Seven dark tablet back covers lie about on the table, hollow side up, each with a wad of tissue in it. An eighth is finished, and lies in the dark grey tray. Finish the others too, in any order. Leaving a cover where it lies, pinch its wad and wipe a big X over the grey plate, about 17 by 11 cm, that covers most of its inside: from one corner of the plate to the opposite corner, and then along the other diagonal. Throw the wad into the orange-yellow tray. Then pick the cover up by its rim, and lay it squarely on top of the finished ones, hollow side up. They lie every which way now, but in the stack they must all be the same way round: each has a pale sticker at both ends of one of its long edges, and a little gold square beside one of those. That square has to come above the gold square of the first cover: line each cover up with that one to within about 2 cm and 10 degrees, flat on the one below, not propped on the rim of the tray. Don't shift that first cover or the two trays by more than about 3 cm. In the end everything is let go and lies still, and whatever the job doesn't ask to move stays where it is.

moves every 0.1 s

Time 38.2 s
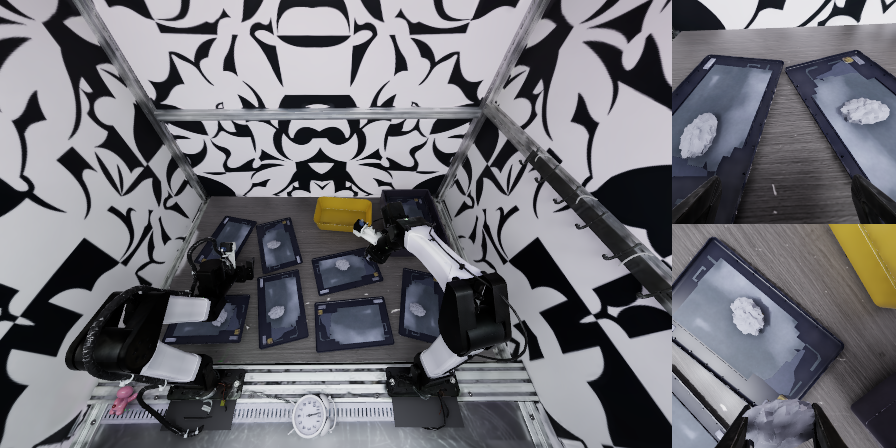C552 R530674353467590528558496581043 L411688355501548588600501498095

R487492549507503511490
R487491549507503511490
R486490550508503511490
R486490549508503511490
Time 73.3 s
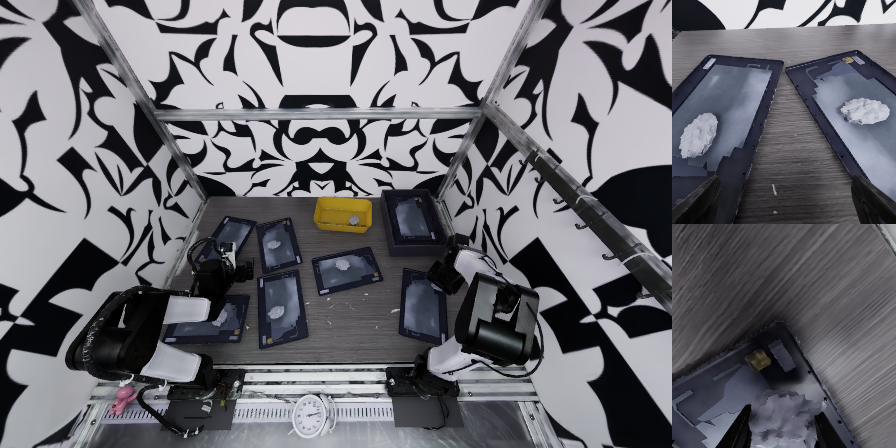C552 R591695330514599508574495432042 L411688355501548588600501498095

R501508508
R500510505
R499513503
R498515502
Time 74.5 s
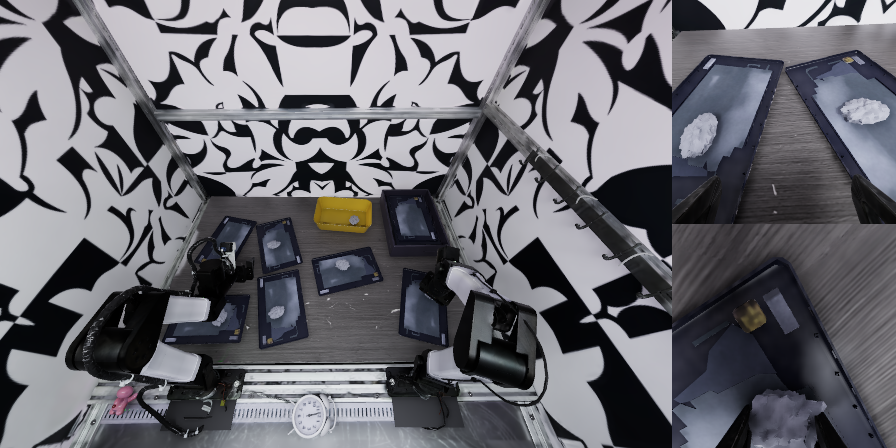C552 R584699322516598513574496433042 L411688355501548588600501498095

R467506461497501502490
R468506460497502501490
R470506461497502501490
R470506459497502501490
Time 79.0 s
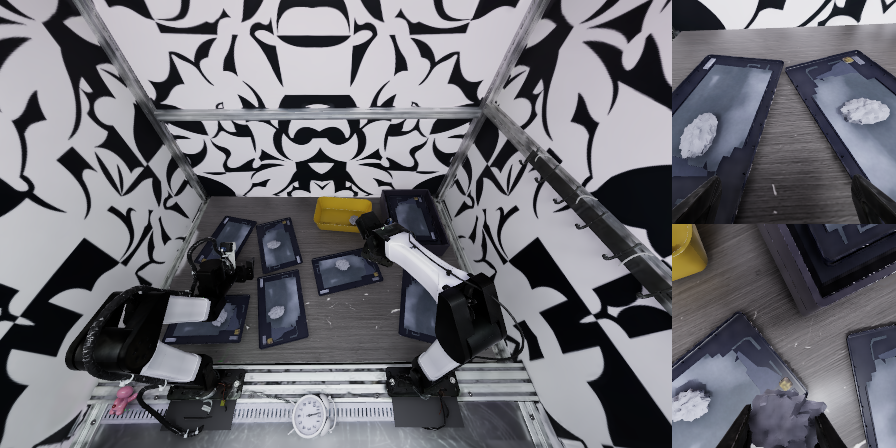C552 R538675351524590537591493460042 L411688355501548588600501498095

R483488542510492499490
R483488542510492499490
R482486545511492499490
R478485553512491499490
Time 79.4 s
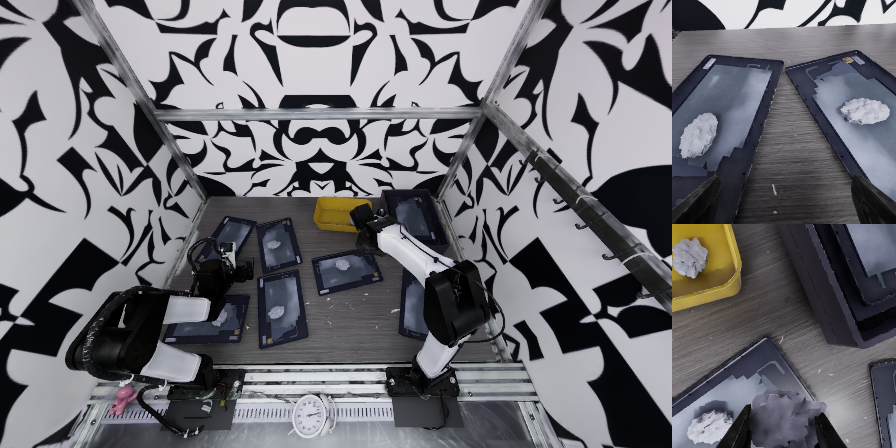C552 R533675361522588543594493466042 L411688355501548588600501498095

R482487542511493500490
R482487542511492500490
R482486544511492500490
R477484554512491500490
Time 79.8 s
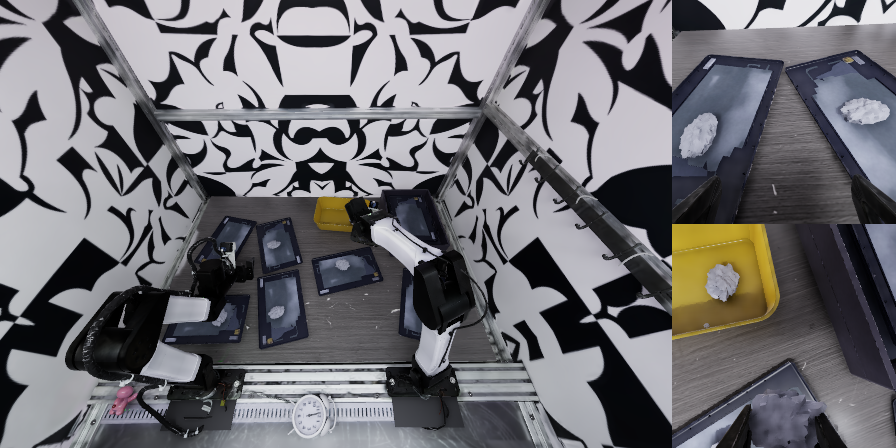C552 R529675371520585549596493472042 L411688355501548588600501498095

R476484557513490500490
R477484556513490500490
R477484555513490500490
R483484542511492500490
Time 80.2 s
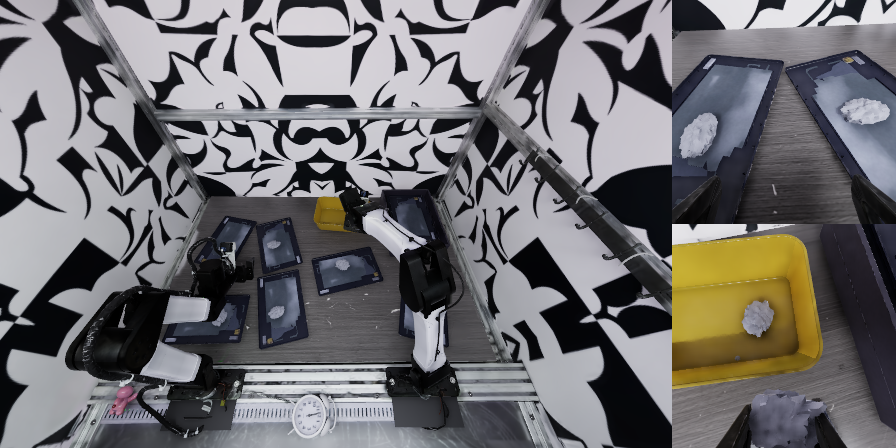C552 R523675385517581556598494479042 L411688355501548588600501498095

R483484542511492501490
R482484544512492501490
R478482553513491502490
R483485543511492502490
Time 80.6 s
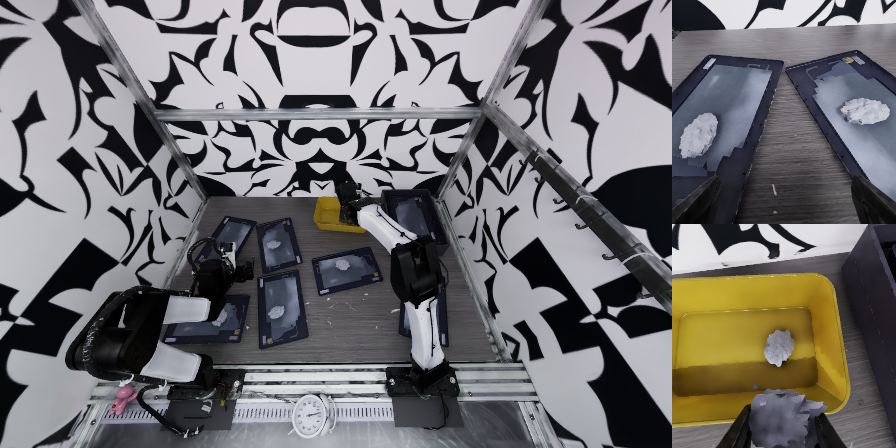C552 R518674396514577562599493485042 L411688355501548588600501498095

R483490542511492502490
R482493543511491502490
R478494551512490503490
R483493540511492504520
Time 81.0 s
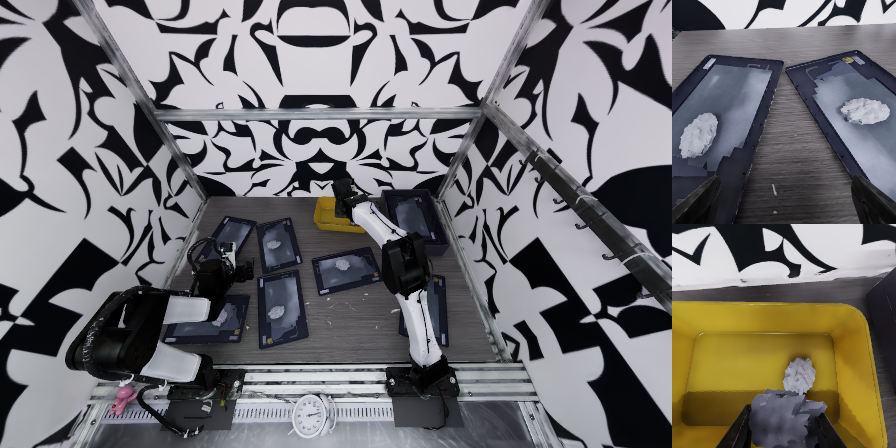C552 R514676404511575565599493491042 L411688355501548588600501498095

R489489526509494504520
R494484516508496504518
R496482516508498504500
R497482515507498504500
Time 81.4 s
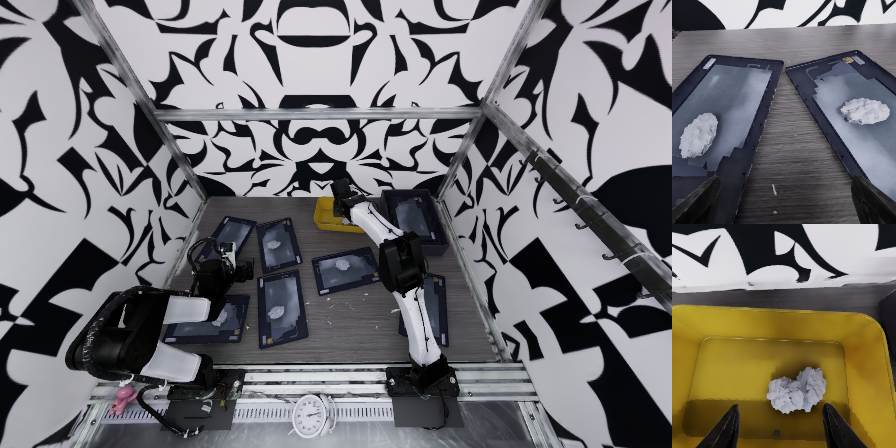C552 R512678407509574567600493495060 L411688355501548588600501498095

R497483514507498504500
R504486500505499504500
R512493483502501503500
R518498466498502502500
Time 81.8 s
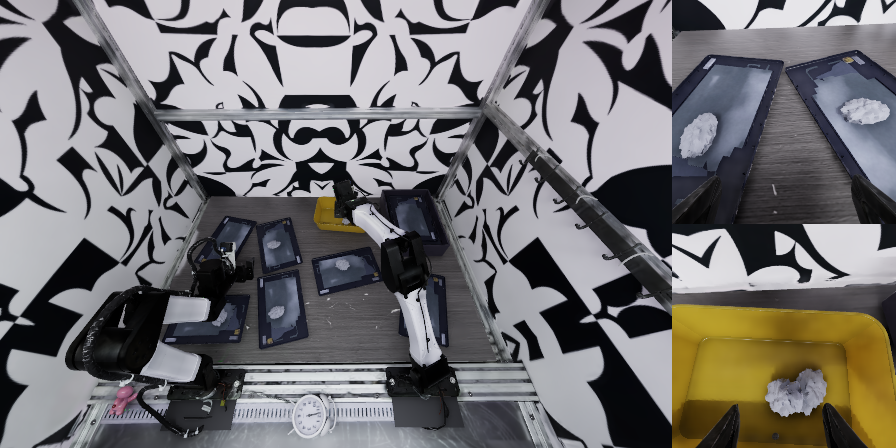C552 R513681405507574567600494496060 L411688355501548588600501498095

R514487470499502503500
R512476473502502505500
R514476471503503505500
R519485461499504504500
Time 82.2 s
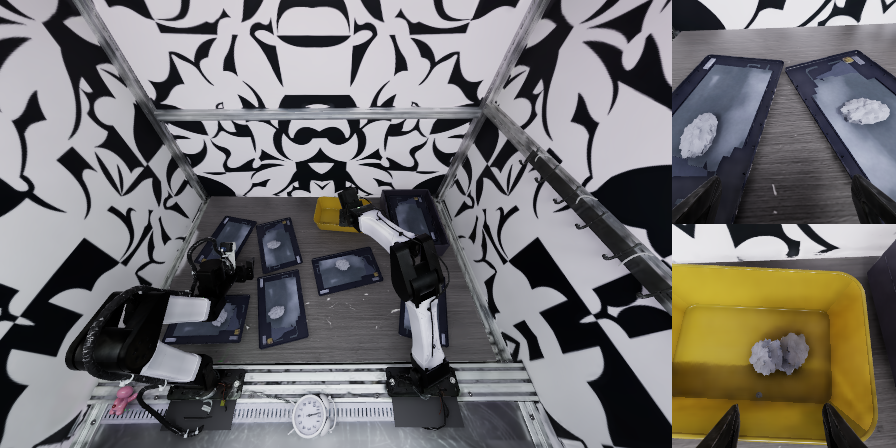C552 R517680396507576564600494496060 L411688355501548588600501498095

R516488469499503504500
R515490470499503504494
R516493467499503504494
R519497459497504504500
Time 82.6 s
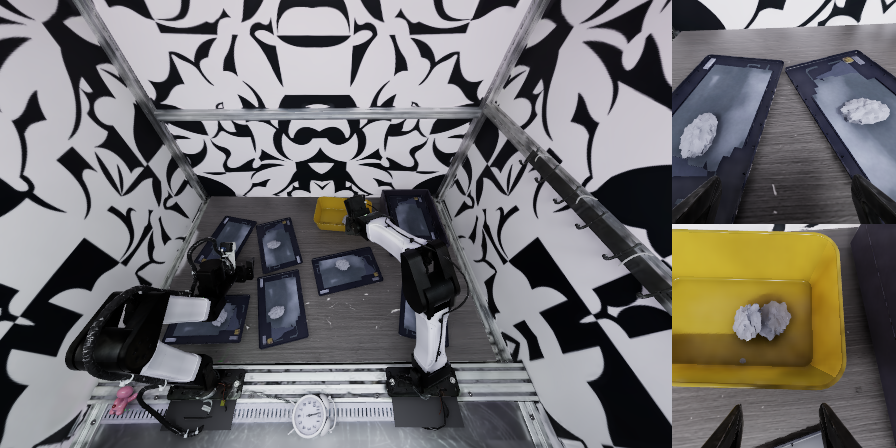C552 R523681384508579560600495494055 L411688355501548588600501498095

R515494467498504504500
R515493468499504504493
R516496465498504504493
R520501457496503504500
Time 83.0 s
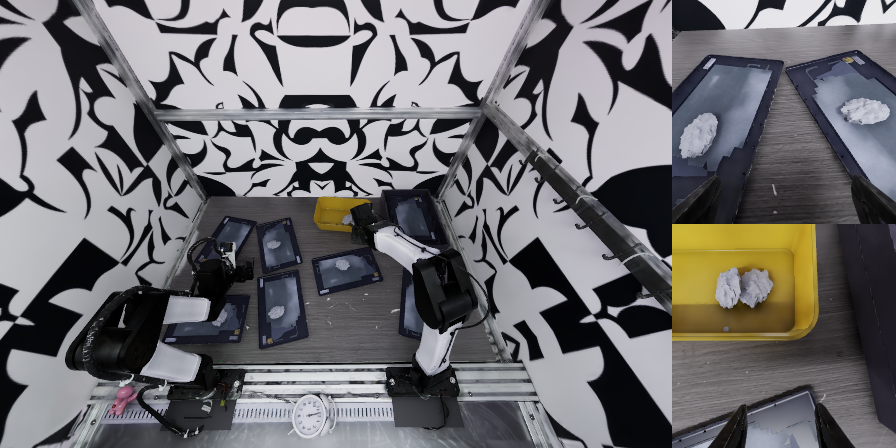C552 R527681375508581558600497492049 L411688355501548588600501498095

R516499466497503503500
R516499466497503503492
R516501464497503503492
R519505455495504503500
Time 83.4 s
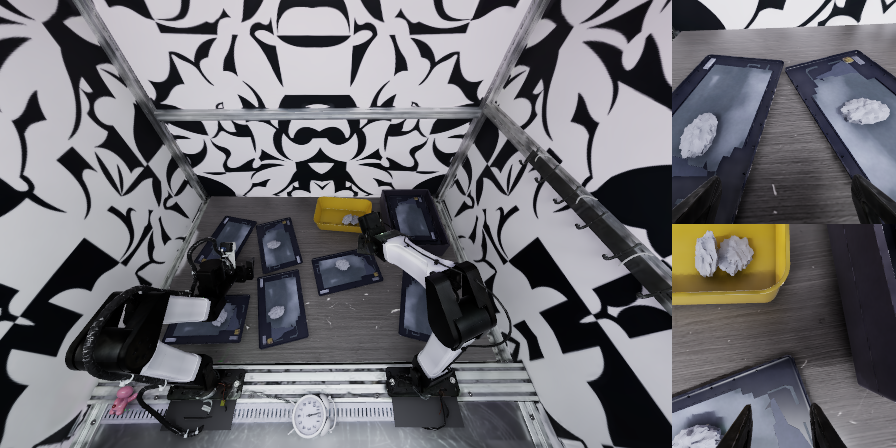C552 R533683363507584554599498490042 L411688355501548588600501498095

R516503464496503503500
R515503464496503503493
R517506460494503503493
R520510452493504502500
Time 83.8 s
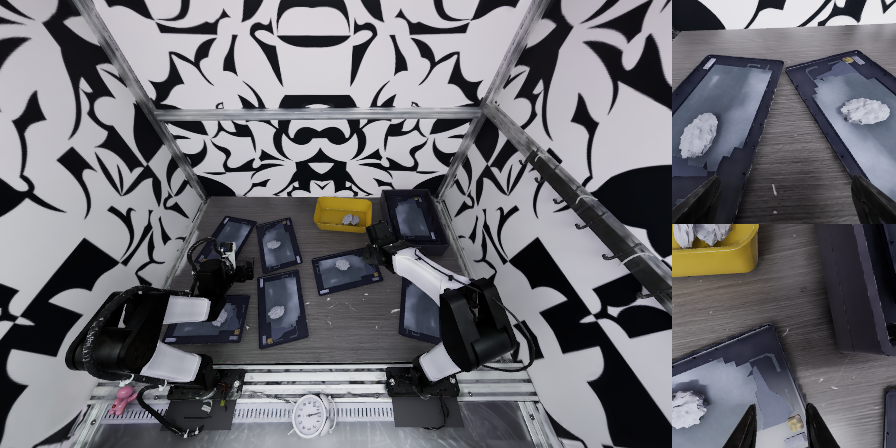C552 R538683353506585552599500488036 L411688355501548588600501498095

R517507460494503502500
R517508459493503502492
R518510457492503502492
R521514449491503502500
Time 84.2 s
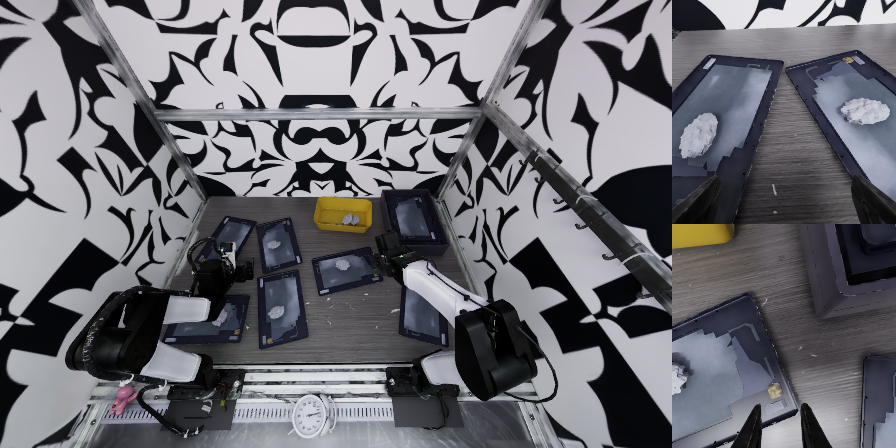C552 R542684345506587550599502486029 L411688355501548588600501498095

R517512456491503501500
R516512456491503502493
R517513454491502502493
R520516448490503502500
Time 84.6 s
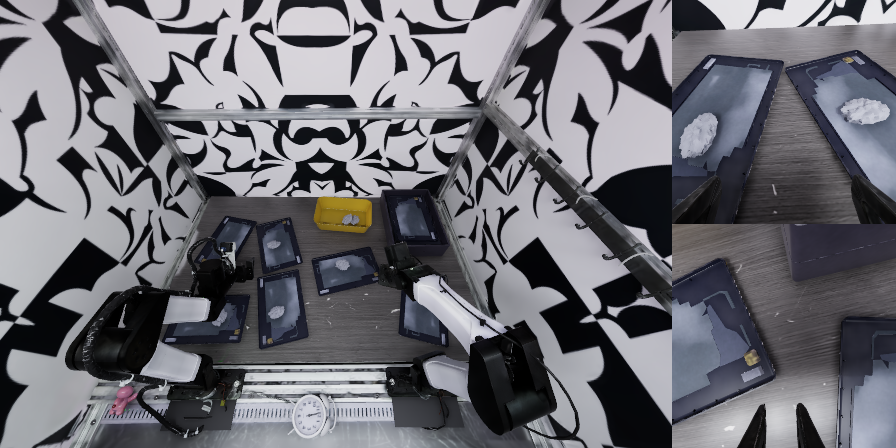C552 R547686335505589546598504483023 L411688355501548588600501498095

R517515454490502501500
R513514459491501501500
R511514463491500501500
R511514463491500500500
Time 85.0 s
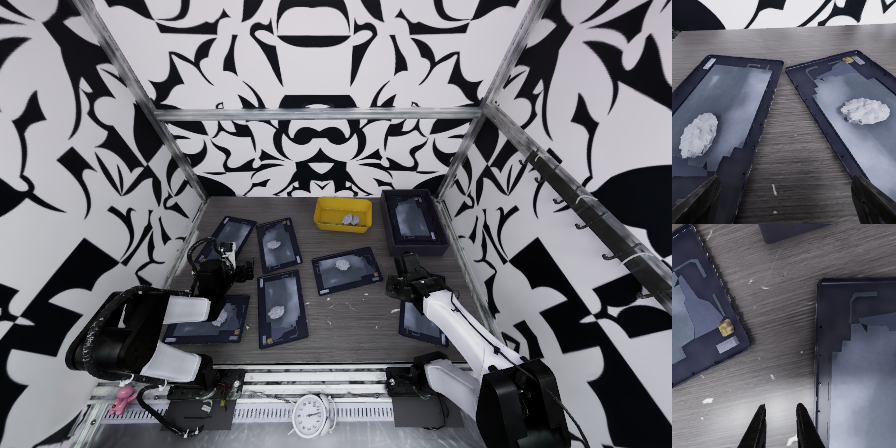C552 R552687324504590543598505480023 L411688355501548588600501498095

R510513466491500500500
R508512470492500500500
R507513472492500500500
R506512474492500500500
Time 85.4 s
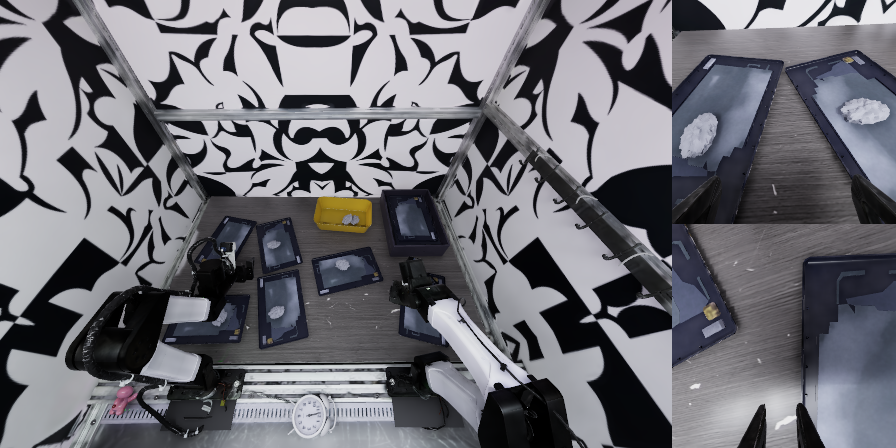C552 R554688320504591541598505479023 L411688355501548588600501498095

R506512475492500500500
R506511475493500500500
R506512475493499500500
R504511477493499500500
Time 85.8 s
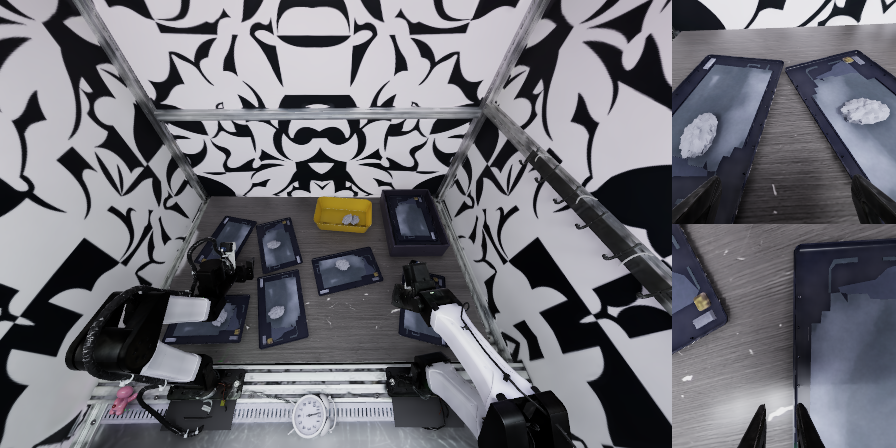C552 R556689317503592540597506478023 L411688355501548588600501498095

R503511480493499500500
R501510482493499500500
R502510483494500499500
R502510484494500499500
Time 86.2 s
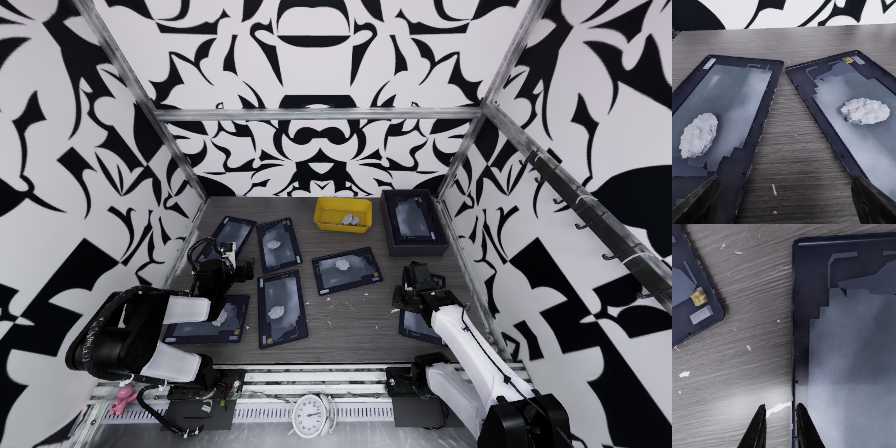C552 R556689316503592539598506479023 L411688355501548588600501498095

R502510484494500499500
R501508487495500499500
R501505491497500500500
R500502496
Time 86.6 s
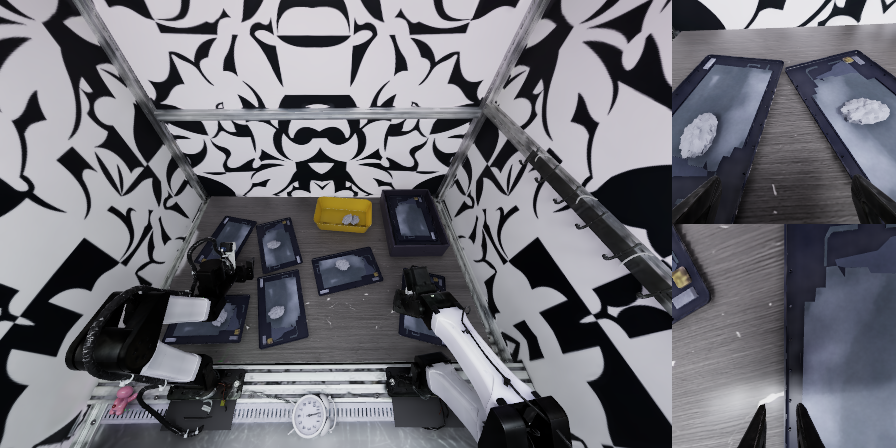C552 R556691313504594535598504479023 L411688355501548588600501498095

hold
hold
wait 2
R500508501
R501514500
